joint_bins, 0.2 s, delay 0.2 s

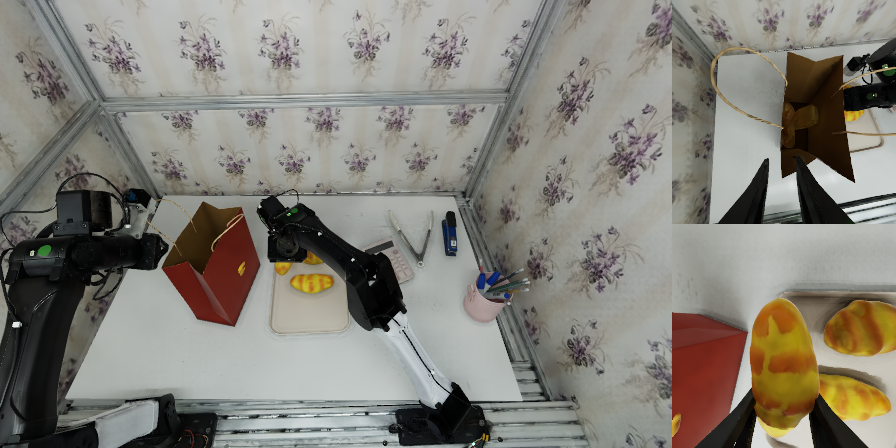R joints 41 144 137 -65 1 38, 413 70 88, 26 21 -94, 9 -98 -19, 47. L joints 4 68 85 -67 9 10, 289 301 310, 64 -9 -76, -14 -99 0, 25. Camera -136 -67 862, 66 -1 -75, -2 -100 0

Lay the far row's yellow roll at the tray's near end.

124 111 99 125 108 64 95 128 128 128 128 128 128 66
